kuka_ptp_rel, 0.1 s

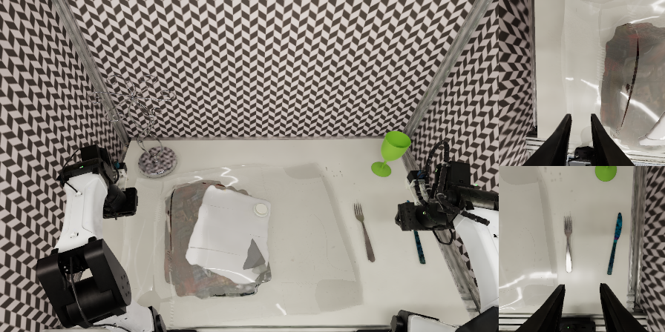R joints -14 71 64 -62 -5 -14, 267 -354 181, 36 0 -93, 1 -100 0, 50. L joints 21 90 79 -67 3 13, 304 413 164, 21 3 -98, 14 -99 0, 25. Camera -109 67 878, 63 0 -78, 0 -100 0

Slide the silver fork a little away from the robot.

R: PTP_REL {A1 0.01, A2 0.05, A3 0.09, A4 -0.07, A5 0.01, A6 0.02}
R: GRIP(49.9)
L: GRIP(26.2)
